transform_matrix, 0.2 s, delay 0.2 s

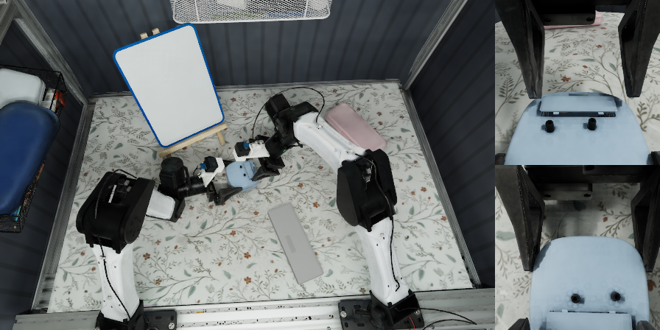R 399 -7 62, -20 63 -75, 96 28 -2, 66. L 387 51 37, 28 -94 -18, -96 -28 1, 87. Camera 19 10 836, 45 0 -89, -5 -100 -2
right matrix: -0.196 0.959 -0.204 0.399 0.720 0.282 0.635 -0.007 0.666 -0.023 -0.745 0.062; gripper: 0.066
left matrix: 0.057 -0.959 0.276 0.387 -0.174 -0.282 -0.943 0.051 0.983 0.006 -0.183 0.037; gripper: 0.087

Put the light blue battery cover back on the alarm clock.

right matrix: -0.203 0.959 -0.197 0.402 0.716 0.283 0.638 -0.007 0.668 -0.012 -0.744 0.067
left matrix: 0.068 -0.962 0.266 0.382 -0.178 -0.274 -0.945 0.051 0.982 0.017 -0.190 0.034; gripper: 0.077
